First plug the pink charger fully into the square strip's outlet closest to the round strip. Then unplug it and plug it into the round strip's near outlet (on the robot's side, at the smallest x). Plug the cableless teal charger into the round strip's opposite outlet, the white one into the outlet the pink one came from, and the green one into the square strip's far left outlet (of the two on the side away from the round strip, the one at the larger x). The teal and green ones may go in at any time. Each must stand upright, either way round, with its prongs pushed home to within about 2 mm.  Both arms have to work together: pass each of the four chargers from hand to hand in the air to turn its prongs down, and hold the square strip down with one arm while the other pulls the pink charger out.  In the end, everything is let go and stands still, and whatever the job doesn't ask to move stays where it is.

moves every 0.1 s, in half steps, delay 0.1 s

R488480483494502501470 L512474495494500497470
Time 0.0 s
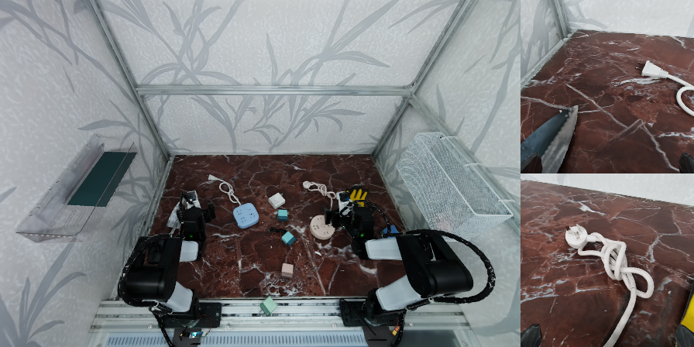C551 R583699368480540590597494524094 L436695366472535590596503529094

R475460468488506499470 L523448492487500491470
R459462448480508500485 L537440488482498486485
R453482434474514501500 L543450486478496482500
R461516432464518502500 L542494474464494483500
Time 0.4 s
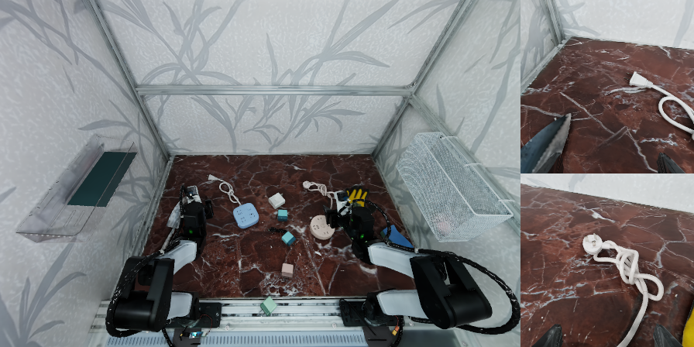C551 R577691363479541589596495526064 L441685367476536590596499526064

R467534427458524498500 L537520464456494482500
R471530429460526498500 L536516462456492482500
R469518427464528498500 L539502464462492482500
R489512447472526499500 L525496471473492487500
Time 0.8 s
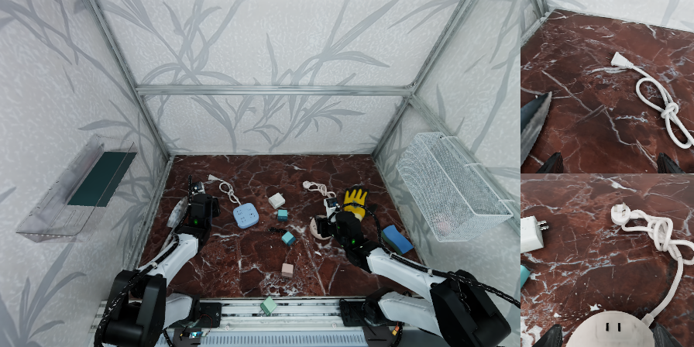C551 R566694352482556581597498523064 L449684364481554582596494526064

R491512447474526499500 L523494470473492487500
R486510441472526499500 L527492467471492487500
R467506429472524499500 L541482470470494483500
R481500448478522498500 L534486477479496486500
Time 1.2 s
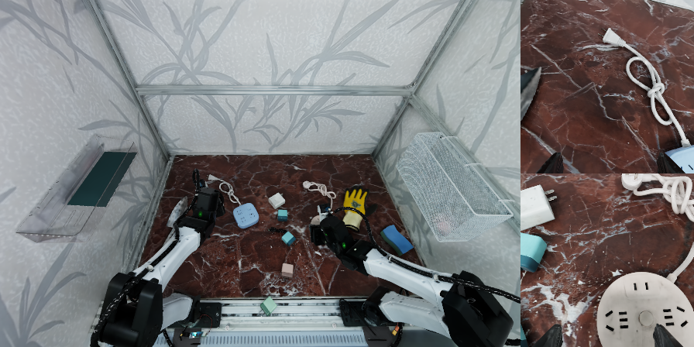C551 R560696343487567573599501517064 L455682361484565574595490529064

R487508447478526496500 L531496473475494486500
R486514439473526495500 L535504468468496485500
R471512429471524495500 L547494469466496483500
R485504447478522496500 L536492476475496486500
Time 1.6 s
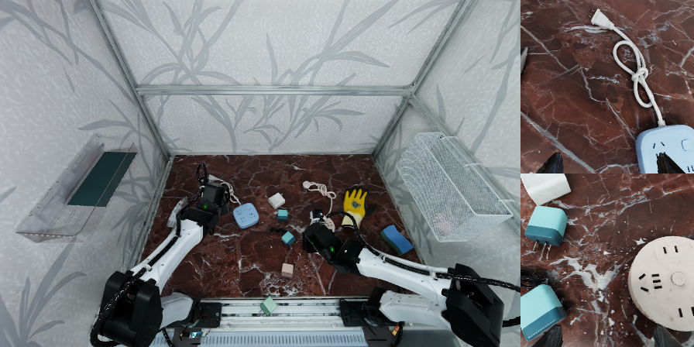C551 R552697334490575565599503512064 L461680358489574566594486531064

R491506447477524494500 L535494472472496485500
R488508439475526492500 L535498466468496485500
R471508427473522493500 L547492467466498481500
R484504445479520494500 L537492472475498486500
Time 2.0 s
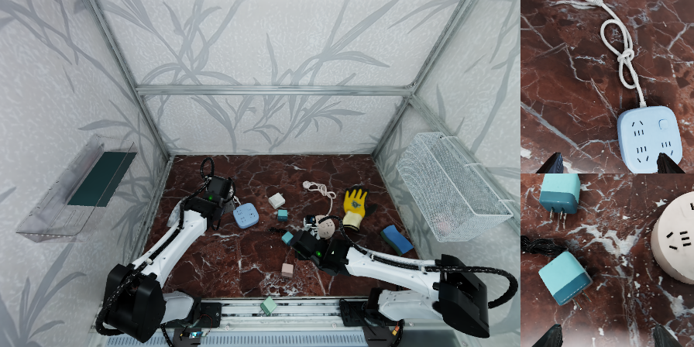C551 R545698325494583556600504505064 L467678356495582557593482533064

R488504443479522494500 L535494468473498487500
R483506435475522494500 L537494466470498485500
R466508421469520493500 L547488467466498483500
R482506438475516494500 L537492472473498487500
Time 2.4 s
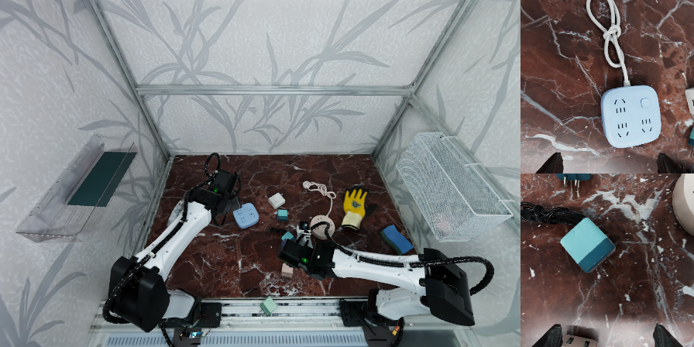C551 R538699316497588548600504498064 L474676354502588548591478536064

R486506437473518493500 L539492466470498485500
R485506431471518491500 L542492462466498483500
R473506426471518491500 L549486463466498483500
R481506432473516491500 L556484460464498481500
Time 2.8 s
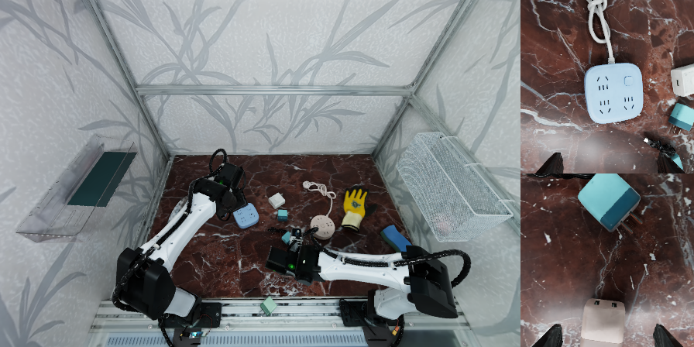C551 R531700308499593537600505492064 L481673351510592537589475539064

R497506446479514490500 L554486456462498482500
R506502457483512490500 L548488457462498482500
R513500469487510489500 L530494463471498489500
R516498478491506489500 L525496465473498491500
